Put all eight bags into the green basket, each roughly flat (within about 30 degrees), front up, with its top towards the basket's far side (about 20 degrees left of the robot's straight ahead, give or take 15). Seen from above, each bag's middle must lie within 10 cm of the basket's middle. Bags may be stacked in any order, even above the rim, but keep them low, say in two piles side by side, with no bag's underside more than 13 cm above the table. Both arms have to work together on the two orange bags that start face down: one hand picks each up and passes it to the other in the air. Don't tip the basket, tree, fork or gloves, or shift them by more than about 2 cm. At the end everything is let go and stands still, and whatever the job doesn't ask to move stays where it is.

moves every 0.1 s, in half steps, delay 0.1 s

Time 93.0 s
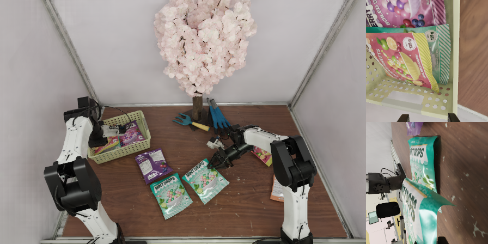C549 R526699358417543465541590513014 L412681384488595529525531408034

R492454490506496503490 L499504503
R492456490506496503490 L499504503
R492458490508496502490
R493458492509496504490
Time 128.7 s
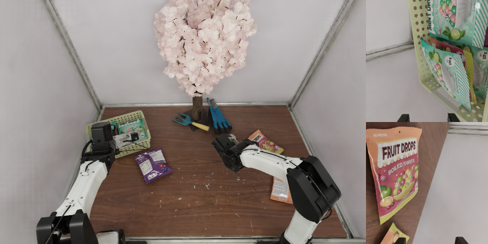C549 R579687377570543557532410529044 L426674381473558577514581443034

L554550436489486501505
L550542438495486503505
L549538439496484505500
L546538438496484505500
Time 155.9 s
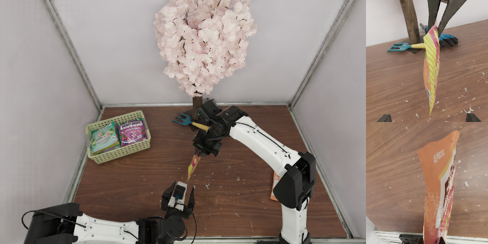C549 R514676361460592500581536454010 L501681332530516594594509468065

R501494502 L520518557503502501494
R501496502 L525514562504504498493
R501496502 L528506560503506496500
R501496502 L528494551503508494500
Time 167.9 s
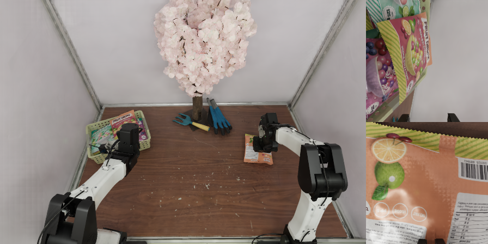C549 R593714390506596528599498488010 L439673390467544583479410539033

R480448488489500504500
R480426488496496497500
R481416483501490493500
R479424470506480481500
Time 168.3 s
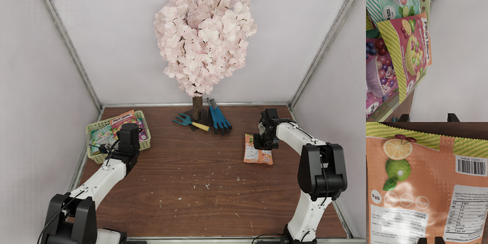C549 R592708388505597523599497489010 L439673390467544583479410539033

R480428468514472472500
R483442466518466463500
R489462463516464459500
R494468472517464456510
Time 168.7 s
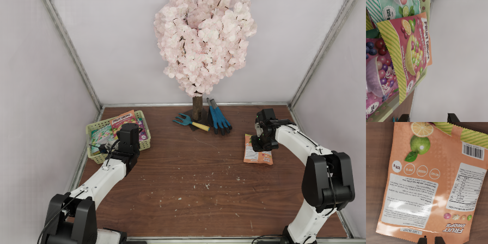C549 R588701381514595529599484504010 L439673390467544583479410539033

R496464477522464456510
R496458480525464454512
R495454482526462456507
R495454487528462455511
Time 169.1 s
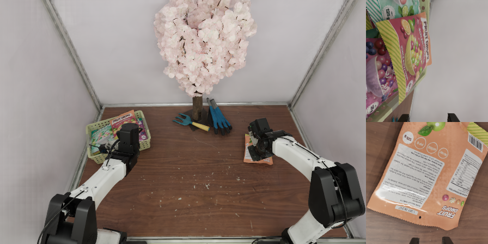C549 R587700375525590536592466520023 L439673390467544584479410539033

R495456487526464456507
R492456486526464456510
R492454486526464456507
R491454484527464458509
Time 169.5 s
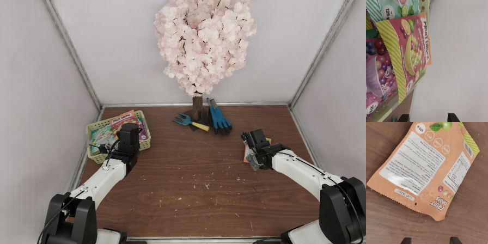C549 R586698370534581549577447534036 L439673390467544584479410539033

R491452484527464458506
R490452485527464458500
R489452483529464457500
R489454483527466458500
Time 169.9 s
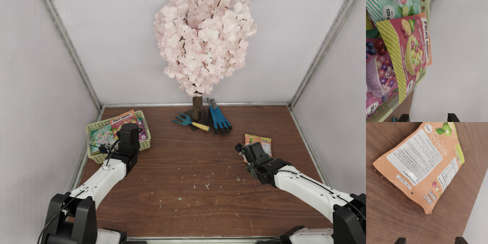C549 R584695364537569562556430544044 L439673390467544583479410539033

R490454485527470462500
R491454496523478471500
R492458498521482477500
R492460498521484479500
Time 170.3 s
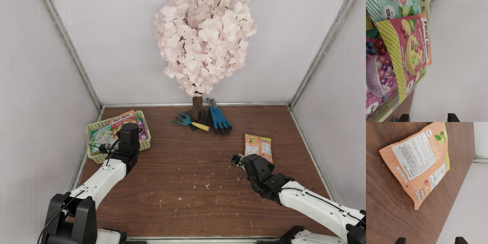C549 R583693360537558573535419546044 L439673390467544583479410539033

R492466493519484480500
R491466491517484481500
R492468498516490487500
R492468498517490489500
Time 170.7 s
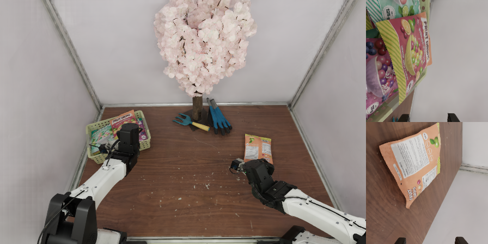C549 R582691358535550579521413546044 L439673390467544583479410539033

R492470498515490490500
R494474497514492492500
R494474501512496498500
R494476506512500500500
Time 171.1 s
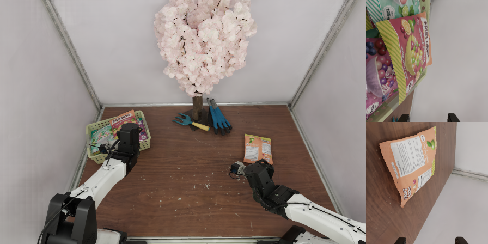C549 R582690357534546582514412545044 L439673390467544583479410539033

R494478506510500501500
R495480503511500503500
R495480503511500503500
R495482503509502504500
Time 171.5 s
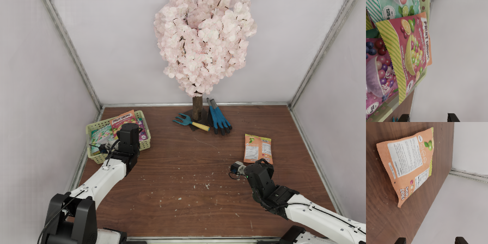C549 R581689357534545583513411543044 L439673390467544583479410539033

R499488503505502502500
R499494503
R499496503
hold
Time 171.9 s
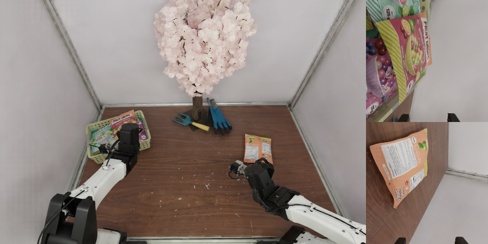C549 R581687358534543584514410541044 L439673390467544583479410539033

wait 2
R503508505
R509520511501498502500
R515542519501494502500
R522564524497492499500
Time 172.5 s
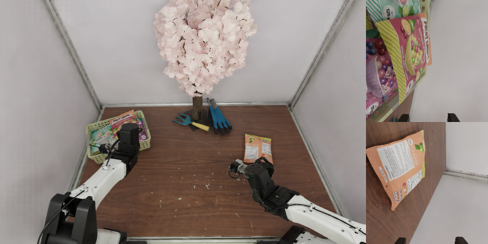C549 R581688359534542584515409539044 L439673390467544583479410539033

R516574530496490500500
R505568538499488503500
R497562540503488505500
R495558541506488506500
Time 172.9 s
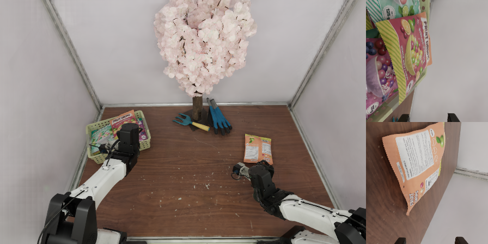C549 R587702362535545582512411543044 L439673390467544583479410539033

R494556535506490506500
R493554533508490507500
R494548526508492507500
R494542522508492507500
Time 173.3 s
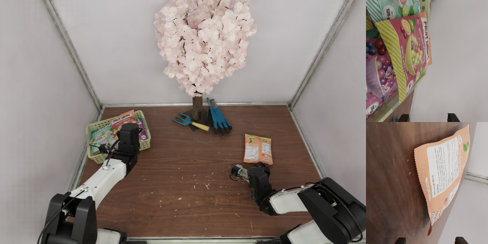C549 R587713366534546582512411545044 L439673390467544583479410539033

R497522524508494507500
R504522523502492504500
R510522526494492501500
R510522535490492499500
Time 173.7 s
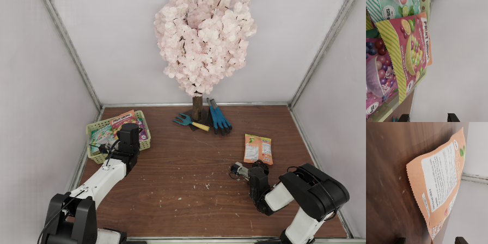C549 R588713371534540585515408537044 L439673390467544583479410539033

R511524540487490498500
R509524541487490498500
R508526535489490497500
R506526527489490497500
